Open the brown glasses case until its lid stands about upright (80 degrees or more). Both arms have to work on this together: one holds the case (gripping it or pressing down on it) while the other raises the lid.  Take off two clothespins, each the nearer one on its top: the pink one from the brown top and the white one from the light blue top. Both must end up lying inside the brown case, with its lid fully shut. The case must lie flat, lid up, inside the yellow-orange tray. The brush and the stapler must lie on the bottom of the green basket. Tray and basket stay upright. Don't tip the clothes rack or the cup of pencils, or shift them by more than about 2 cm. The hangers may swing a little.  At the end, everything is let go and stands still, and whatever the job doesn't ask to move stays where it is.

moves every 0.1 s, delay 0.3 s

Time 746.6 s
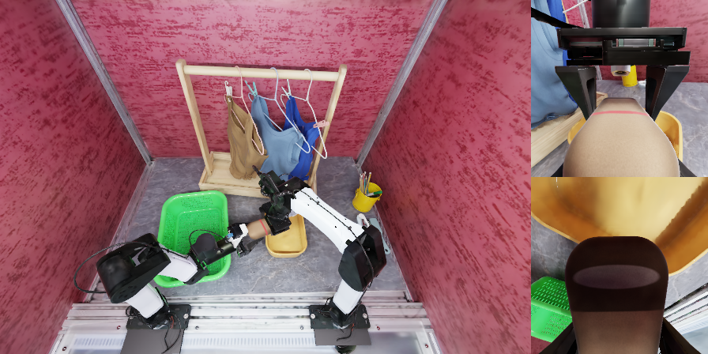C551 R509687343476597503548515413065 L500684338588498548548515413061

R500499499500500500491
L500500501500500500526
L500500501500500500526
L500501500500500500518
L501504500
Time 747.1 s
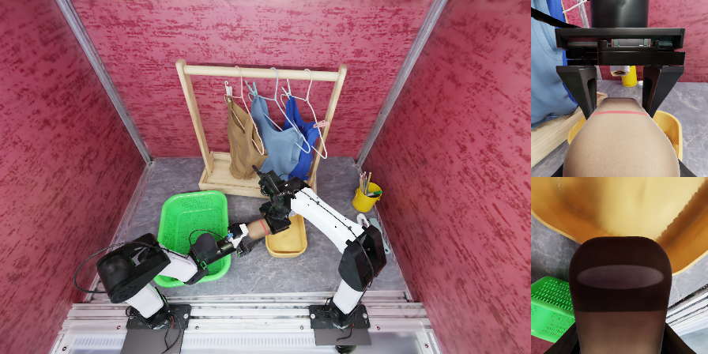C551 R509687343476597504548515413062 L500684338588497548548515413064

L500505500
L500506500
R504499502 L492502495
R508500504 L483499490
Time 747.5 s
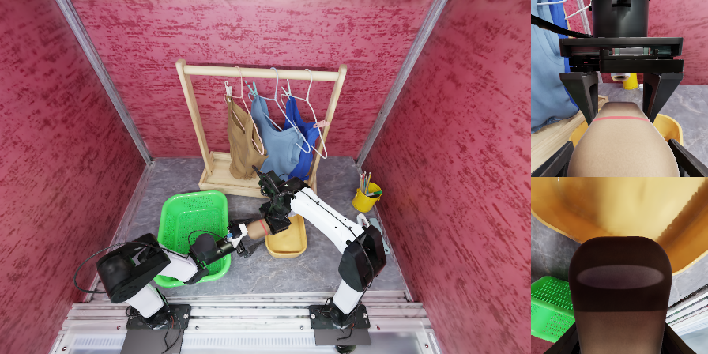C551 R509687343476597503548515413062 L500682338588495548548516414085

R516500510 L469493480
R523501513 L460490474
R528506517502490498490 L466496476497502503500
R528510516503480495490 L477506482496502504500
R523515512505468491490 L491520490493503507500
R519521511506460487490 L498527494491503508500
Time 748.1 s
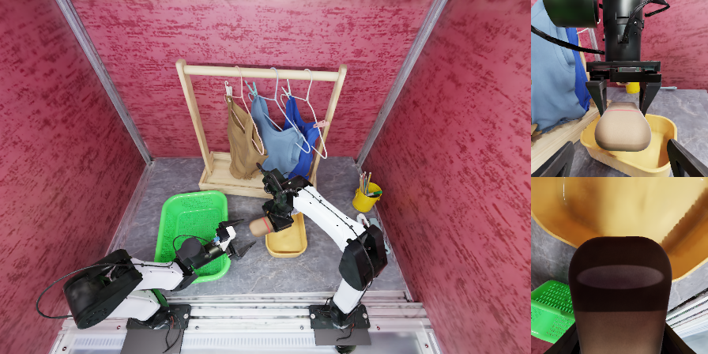C551 R512687347476597505547516413062 L490675333586490549550518415085

R517524512507455485490 L500523496493502506500
R518523514508453484490 L500518497495502505500
R519522515509452484490 L499514497496502504500
R519521516509452484490 L499514497496502503500
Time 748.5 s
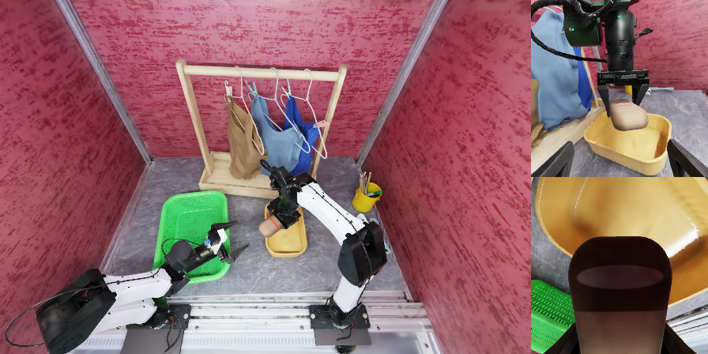C551 R518690350481598504569516429062 L487674330587492549549517415085

R519521515509455485490 L499512497496501503500
R517522515508459486490 L500507498
R514518512506468488490 L500503499
R511513511505476491490
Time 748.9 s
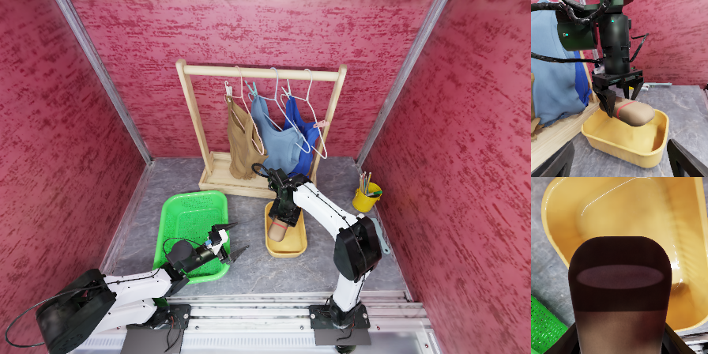C551 R522696353493600506594509467062 L487677329588495548548516414085

R508509510503485494490 L500497499
R506508507501491496490 L500497499
R505506505500495497490
R505507504500497497490
